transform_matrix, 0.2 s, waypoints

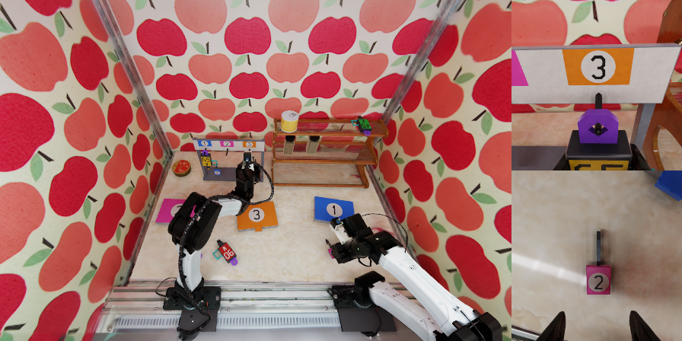R 144 -250 68, 24 9 -97, 32 -95 0, 56. L 501 102 192, 99 -5 -9, -5 -100 0, 44. Camera -131 77 889, 64 0 -77, -1 -100 0
right matrix: 0.916 0.320 0.243 0.144 0.308 -0.947 0.086 -0.250 0.258 -0.004 -0.966 0.068; gripper: 0.056
left matrix: 0.095 -0.049 0.994 0.501 -0.005 -0.999 -0.048 0.102 0.995 0.000 -0.095 0.192; gripper: 0.044

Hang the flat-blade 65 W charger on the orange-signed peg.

right matrix: 0.917 0.318 0.239 0.144 0.306 -0.948 0.087 -0.250 0.254 -0.007 -0.967 0.068
left matrix: 0.107 -0.038 0.994 0.503 -0.009 -0.999 -0.037 0.102 0.994 -0.005 -0.107 0.189; gripper: 0.000
